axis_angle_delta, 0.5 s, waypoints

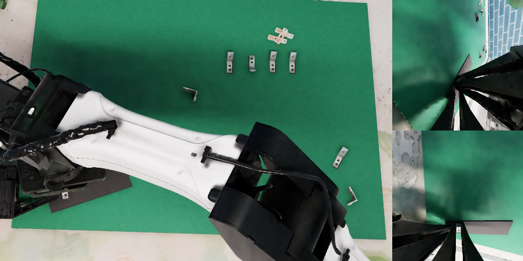R 215 111 23, -2 9 -100, 19 -98 -9, 7. L 197 132 18, 8 -85 -52, -18 -53 83, 6. Camera 1 -3 854, 32 -8 -94, -4 -100 7

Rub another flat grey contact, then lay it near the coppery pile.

right position: 1.6 -5.4 -0.4; rotation: -0.77 0.56 -0.32 1.8; gripper: 0.0
left position: -1.1 1.0 -2.1; rotation: 0.79 0.57 0.23 6.7; gripper: 0.7
